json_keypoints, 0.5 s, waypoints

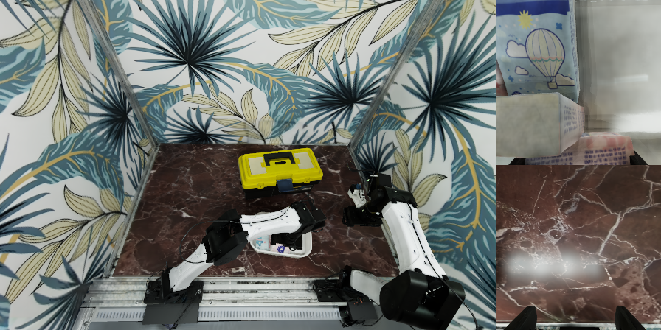R 204 -351 153, 16 1 -99, 0 -100 -1, 60. L 155 -93 57, 1 10 -99, -15 -98 -10, 66. Camera -109 59 880, 63 -2 -78, -1 -100 2
{"right": {"points": [185.1, -352.3, 271.8, 204.1, -311.6, 153.6, 203.9, -391.3, 153.0]}, "left": {"points": [154.0, -105.0, 175.9, 148.7, -134.9, 52.1, 161.8, -50.4, 61.0]}}

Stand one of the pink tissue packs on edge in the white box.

{"right": {"points": [185.1, -352.3, 271.9, 204.2, -311.5, 153.7, 204.0, -391.5, 153.2]}, "left": {"points": [158.9, -109.5, 240.4, 155.1, -139.1, 118.6, 175.1, -69.3, 122.8]}}
